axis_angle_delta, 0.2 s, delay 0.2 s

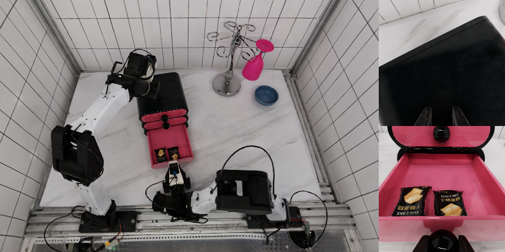R 193 67 38, 95 16 -27, 16 -99 0, 30. L 469 148 201, 60 -20 -78, -31 -95 0, 23. Camera -109 22 884, 50 -2 -86, -3 -100 1

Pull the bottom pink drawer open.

right position: 0.0 0.1 0.1; rotation: -0.99 0.03 0.15 0.4; gripper: 5.2
left position: -0.5 0.2 -2.4; rotation: 0.40 0.92 -0.03 3.8; gripper: 2.2
